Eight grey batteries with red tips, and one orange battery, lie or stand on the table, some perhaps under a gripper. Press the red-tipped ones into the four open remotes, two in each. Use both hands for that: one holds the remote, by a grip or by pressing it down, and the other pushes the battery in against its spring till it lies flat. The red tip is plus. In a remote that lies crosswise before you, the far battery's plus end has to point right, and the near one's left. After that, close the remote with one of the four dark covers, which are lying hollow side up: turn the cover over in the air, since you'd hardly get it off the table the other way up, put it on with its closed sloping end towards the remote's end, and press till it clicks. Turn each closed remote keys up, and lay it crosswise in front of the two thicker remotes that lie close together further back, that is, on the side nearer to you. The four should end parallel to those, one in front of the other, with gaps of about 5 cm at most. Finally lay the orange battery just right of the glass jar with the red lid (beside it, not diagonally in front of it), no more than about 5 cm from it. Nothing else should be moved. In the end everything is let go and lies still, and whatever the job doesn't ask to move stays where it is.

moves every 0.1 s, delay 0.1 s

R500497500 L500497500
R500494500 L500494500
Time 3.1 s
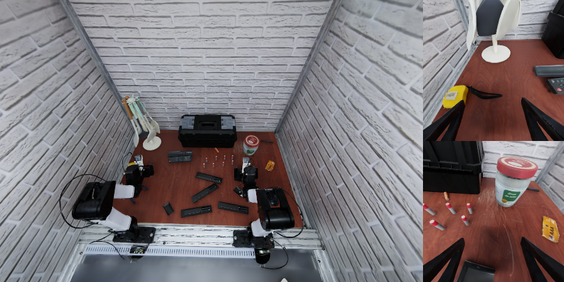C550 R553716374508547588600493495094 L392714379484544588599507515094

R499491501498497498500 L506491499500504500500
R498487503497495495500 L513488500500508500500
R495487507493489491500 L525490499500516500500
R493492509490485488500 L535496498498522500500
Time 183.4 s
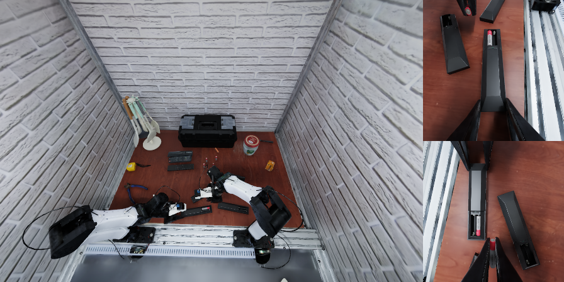C550 R496720321456589490483503599009 L462730308570570509516497401040

R478482480504503510491
R483481493504504509491
R486486501505505509491
R488491504505505508491
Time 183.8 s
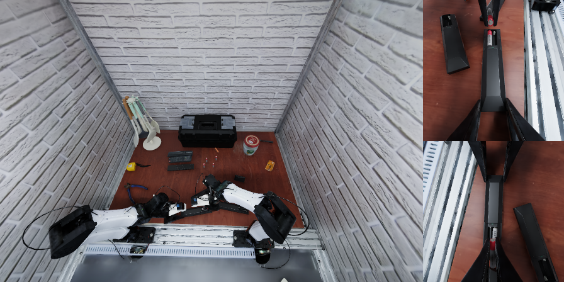C550 R492721312453588488482503598009 L462730308570570509516497401040

R489494501505503508491
R489492502505503508491
R489490505505503508491
R489490506505503507491
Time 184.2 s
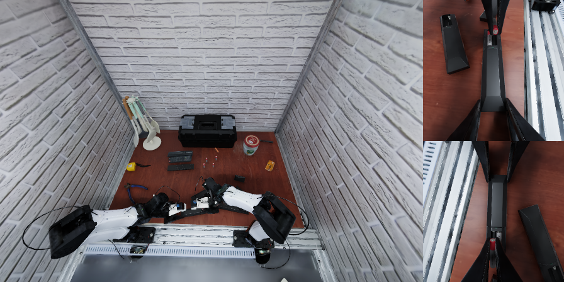C550 R491724310452587488482503598009 L462730308570570509516497401040

R489489506505503507491
R490491507505503506491
R492493508505503506491
R493492509504503505491
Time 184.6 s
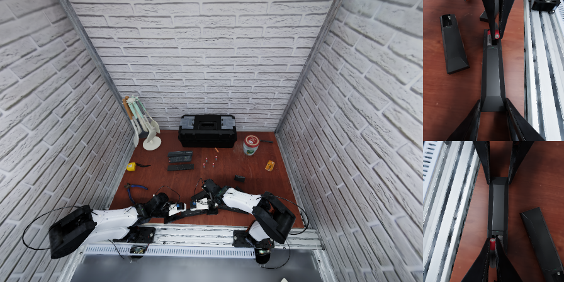C550 R490725309451586489482502598009 L462730308570570509516497401040

R494491509504503505491
R494489509504503505491
R494488509504503505491
R494488508504503505491
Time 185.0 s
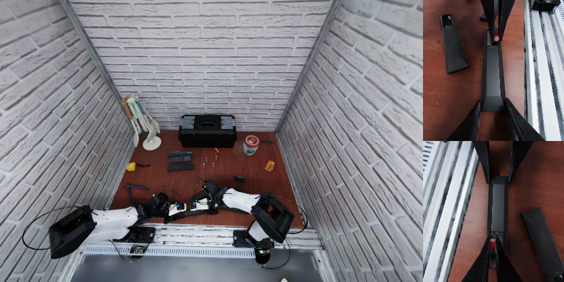C550 R490726309450586489482502598009 L462730308570570509516497401040

R494488508504503504491
R495488507504503504491
R496489506503502503491
R497492505503501503491
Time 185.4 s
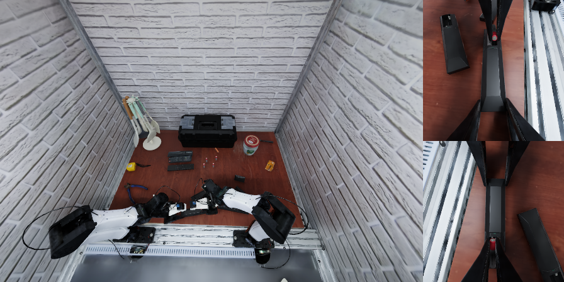C550 R489725310448585492484500599009 L462730308570570509516497401040

R499496503
R500499502
hold
hold
